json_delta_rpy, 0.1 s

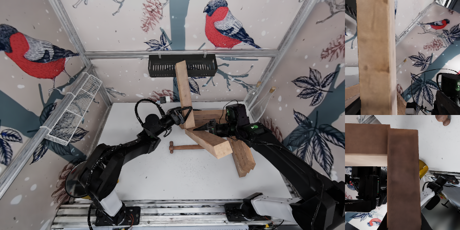R 276 -69 273, 15 91 -39, -70 -18 -69, 30. L 395 -28 311, 51 -83 23, -68 -23 70, 94. Camera -51 48 798, 64 -1 -77, -3 -100 -1

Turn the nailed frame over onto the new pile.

{"right": {"position": {"x": 4.0, "y": -10.2, "z": -1.1}, "rotation": {"roll": -1.9, "pitch": -1.0, "yaw": 0.0}, "grip": 0.00}, "left": {"position": {"x": -5.1, "y": 10.3, "z": -3.4}, "rotation": {"roll": 0.1, "pitch": 0.3, "yaw": 0.0}}}
